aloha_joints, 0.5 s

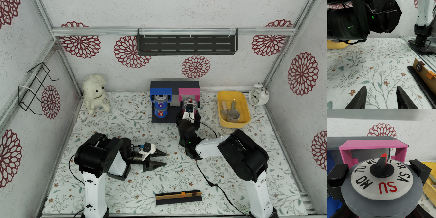R joints 39 123 63 46 49 8, 481 -74 147, 98 -19 -9, -19 -98 1, 68. L joints -17 119 28 76 74 12, 259 56 87, -3 -100 -7, -100 3 2, 41. Camera -124 62 897, 64 -1 -77, -2 -100 0
[-0.304, 2.077, 0.492, 1.319, 1.285, 0.206, 0.43, 0.674, 2.139, 1.106, 0.795, 0.860, 0.145, 0.71]

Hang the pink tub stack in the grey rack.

[-0.304, 2.077, 0.492, 1.319, 1.285, 0.206, 0.44, 0.674, 2.157, 1.103, 0.811, 0.856, 0.136, 0.28]
